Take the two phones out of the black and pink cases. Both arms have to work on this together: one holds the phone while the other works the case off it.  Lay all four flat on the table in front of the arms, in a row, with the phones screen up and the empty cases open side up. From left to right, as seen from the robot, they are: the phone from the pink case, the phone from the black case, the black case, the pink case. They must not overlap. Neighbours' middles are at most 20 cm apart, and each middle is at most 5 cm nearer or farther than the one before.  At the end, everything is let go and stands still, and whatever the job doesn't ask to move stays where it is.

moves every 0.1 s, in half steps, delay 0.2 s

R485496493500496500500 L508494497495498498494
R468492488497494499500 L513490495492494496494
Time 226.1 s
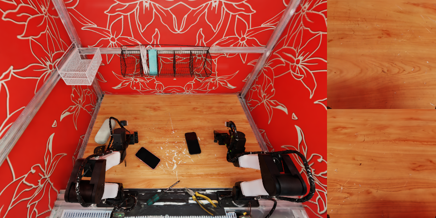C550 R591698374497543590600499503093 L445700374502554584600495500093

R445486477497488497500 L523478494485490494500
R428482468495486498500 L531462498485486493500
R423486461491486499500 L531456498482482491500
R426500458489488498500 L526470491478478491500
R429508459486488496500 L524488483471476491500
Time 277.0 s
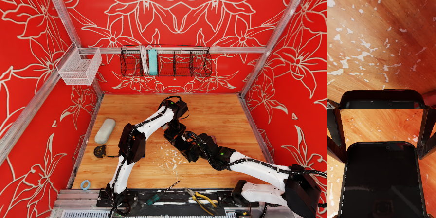C550 R529690342448569551569500572075 L519689353520596482568500573073

R494472506504500505490 L498506501
R494476506504500505490 L498504501
R492480507504500505490 L498504501
R492484507504500505490 L498504501
R492486507504500505490 L498504501
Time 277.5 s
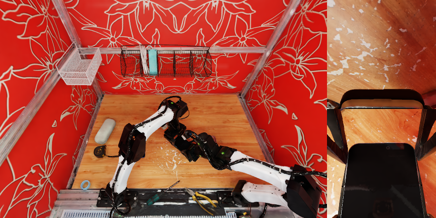C550 R530688342448569550569500572075 L519689353520596482568500573073

R494486506504500505490 L498504501
R494488506504500505490 L500504500
R494488506504500505490 L500504500
R493490504504500505490 L500504500
R494490506504500505490 L500504500
R494490506
R496490506
R495492504
R495492504
R495492504
R495492504
R497492503
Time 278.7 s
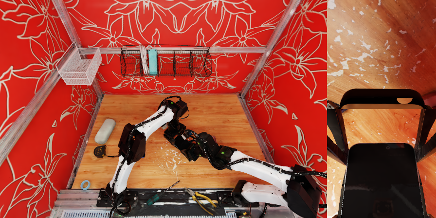C550 R529687342448569550569500572075 L518689353519597482568500573073

R497494503
R497494503
R497494503
R497496503
R497496503 L502502499502502495495
R498496501 L502502499507502489495
R498496501 L504502499512502485495
R497494503 L503496501518500483495
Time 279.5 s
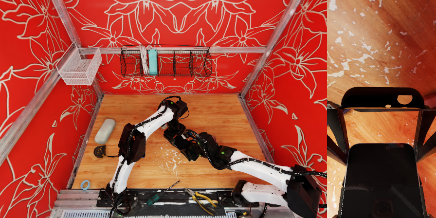C550 R529687343447568551569500572075 L518690353519597482568500573071

R496490506 L502492506515502488495
R496490508504502505490 L505492509512504492509
R496490508504502505490 L505492509509504495500
R496490508504502505490 L504490507509504495500
R496490508504502505490 L503488508499504504500
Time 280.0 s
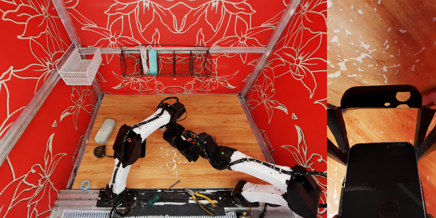C550 R529688342447569549568499573075 L518690352525596486567494574071

R496490508502502506490 L503486508491504511500
R498492507 L504488507491504510500
L502498499491502505500
R495504498 L500500494
R495504498 L500500494
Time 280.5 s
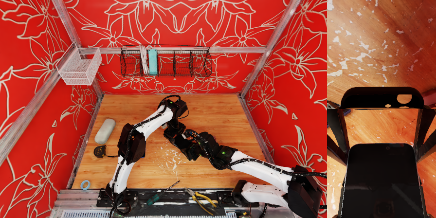C550 R529686343447567552570500572075 L518688354520597483568498573071

R497504497 L502500495
R497504499 L503500497
R497504499 L503500497
R500504500 L503500497
L503500497
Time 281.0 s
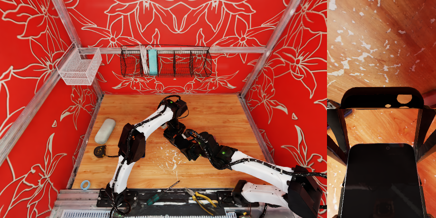C550 R529686343446567551569501572075 L518688353519597482568500573071

L503500497499500498490
L503500497
L503500497
hold
hold
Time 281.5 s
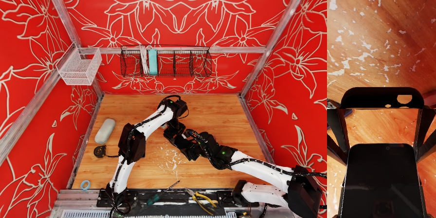C550 R529686343446567551569501572075 L518688353519597482568500573071

R503508497 L502496499
R506514494 L500492500
R509518490 L499488503
R513522487 L499484503
R514522487 L501482502
R519524483496502495490 L501478502
R523528481496502493490 L499474504
R523530480496502493490 L499474504
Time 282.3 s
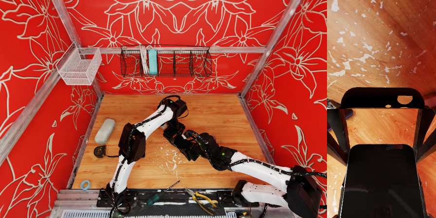C550 R528686343444564552569501572075 L517689353519597482568501573071

R523532480494502489490 L499478504
R523534480492500488490 L499480504
R523536481491500486490 L499482504
R525536481491500486490 L499482504
R524536479491500486490 L499482504
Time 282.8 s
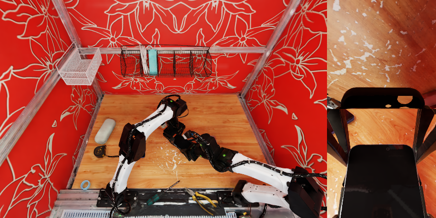C550 R528686343443562554569501572075 L517687353518597481568501573071

R525536481491500486490 L499484504
R523538481488500485490 L499486504
R521540482488500485490 L498490505
R519542483488500485490 L499492503
R519540483488502485490 L499494503
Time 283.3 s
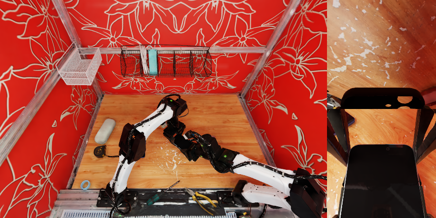C550 R529685343442560555569501572075 L518686353519596481568501573071

R519540483488502485490 L499494503
R520538485487500486490 L499494503
R520538485487500487490 L499494503
R518538485487500487490 L499494503
R518536483487500487490 L499494503
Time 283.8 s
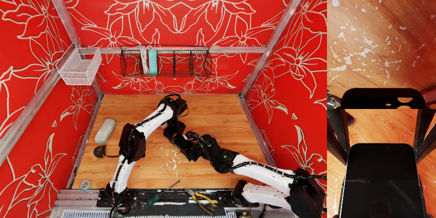C550 R529685343443560555569500572075 L518686353520596481569501572071

R518536483487500487490 L499494503
R518536483487500487490 L499494503
R514532487488500489490 L499494503
R514530487490500489490 L497496503
R513530487490500489490 L497496503
R512528485490500491490 L497496503
R513528487490500491490 L497496503
R516530486490500491490 L496494506
R519532483490500491490 L494492506
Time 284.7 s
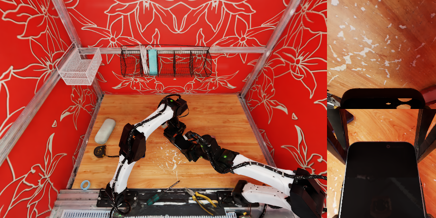C550 R529686342443561555570500572075 L518686353520596480569501572071

R511514490 L489492510
R490476508508500510490 L490494508
R480458515514500516490 L491494503
R480456515517500518490 L492496503
R477452519517500518490 L492500503
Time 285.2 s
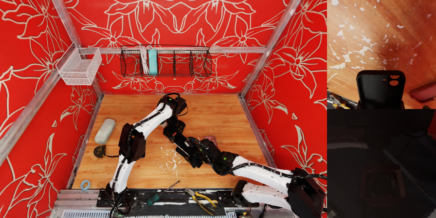C550 R536697336452574547570500572075 L518684354521596481568499573071

R474450522517500519490 L494502502
R471446525515498520490 L494504502
R471446525515498520490 L496506501
R469446526515498520490 L496506501
R468444524517498519490 L496504501
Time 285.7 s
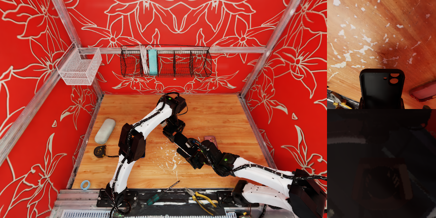C550 R537699336453575547570499572074 L517683354521596481568499573071

R468446524517498519490 L498504501
R472450522515498518490 L499504498
R477460520512500515490
R481470513508498510490
R489484506504500505490
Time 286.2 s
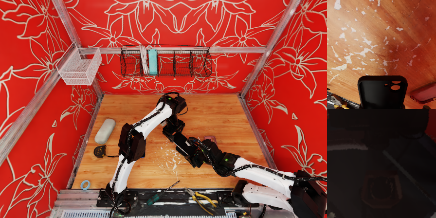C550 R535695337449570550570500572074 L517683354520596482569499573071

R494494502
hold
R502504499
R502504499
R502504499
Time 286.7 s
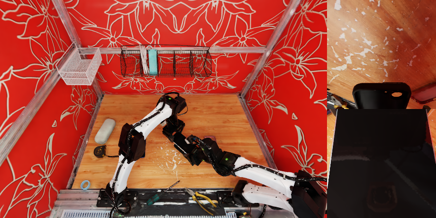C550 R533691339446566552570500572074 L517683354520596482569500573071

R502504499
R502504499
R502504499
R502504499
R504506499
R503506497
R503506497
R501506497
R502504499
hold
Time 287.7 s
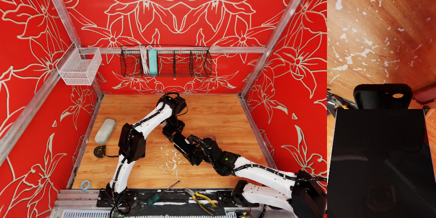C550 R533691339446567552570500572074 L516684354520596482569500573071

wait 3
R509500490 L496500506
R521500480 L493500509
R539502465 L482502517500502500490
R557508451500504500490 L473502526498504501490
R552520465497516497490 L466510531498516501490
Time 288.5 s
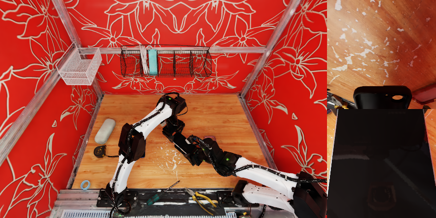C550 R534690338446566552570500572074 L516684355520596482569500573071

R538526487496528495490 L466520529497526499490
R519530517496540493490 L471536525497540499490
R512530534496550493490 L471546521497550497490
R506522549499558496490 L473550520499554496490
R497498560507562502490 L471546521501558496490
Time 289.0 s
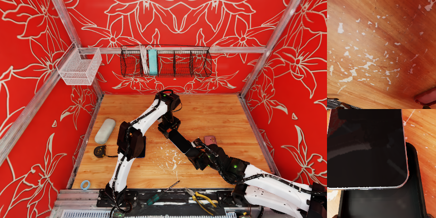C550 R540692334452567557577501564074 L510685360520596481576497564071

R491478567514562510490 L471544521501558496490
R492476568516564509490 L469548521501560497490
R497482565513564508490 L467552522502558499490
R497486560513564506490 L465548522503558501490
R501498552510558505490 L466548524503556501490
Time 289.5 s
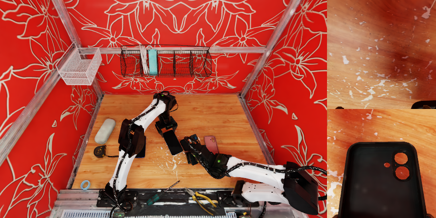C550 R538696343477570568594498534074 L505692364516596477593493536071

R507512544509552501490 L468552524501554504490
R514538529508538499490 L474564517496542506490
R518552515508526497490 L479568513492530507490
R515546507508516497490 L486560509490520508490
R515544506506510498490 L490554508490512508490
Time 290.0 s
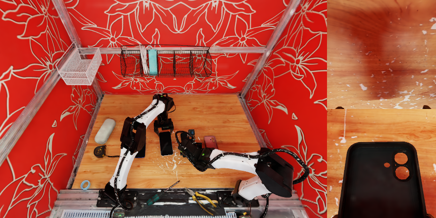C550 R536699352496568573600500506074 L501700367509596474599493508071

R512538504506506498490 L492546507492508507490
R512536504506506498490 L491540503492504507490
R514532504505504496490 L490538501492502507490
R516522503505504496490 L490530501494502506490
R516518505505504496490 L491530503494502506490
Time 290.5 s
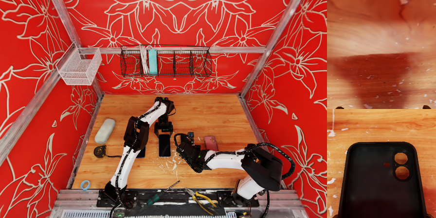C550 R536707353498567574600501502074 L500708368505595470600495501071

R516520505504504494490 L490530501494502506490
R516526505504504492490 L490534501492500507490
R520526504503504490490 L489532499492500507490
R522522503503504490490 L489530499492500507490
R523520505504504492490 L490528501492500507490
